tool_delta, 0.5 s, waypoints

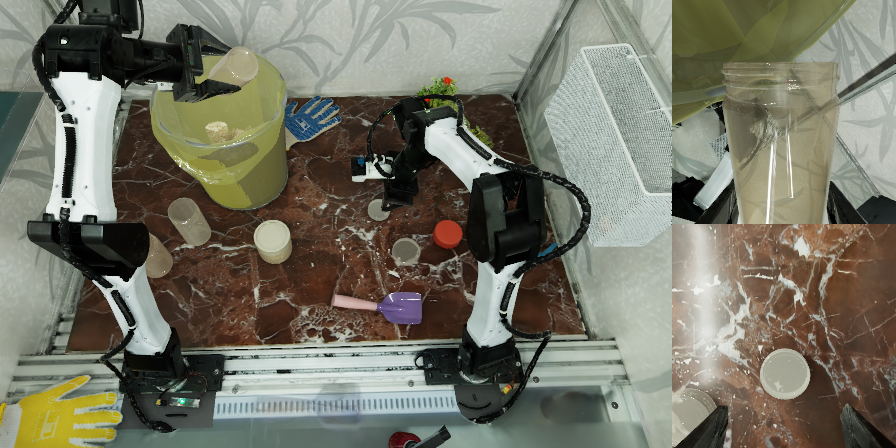R 120 803 503, -33 94 -2, -3 1 100, 76. L -173 492 548, 78 48 40, -11 -53 84, 54. Camera 887, 1 89 46, 100 -1 0

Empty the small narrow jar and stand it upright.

R500500500500500500501 L504502503500501501460
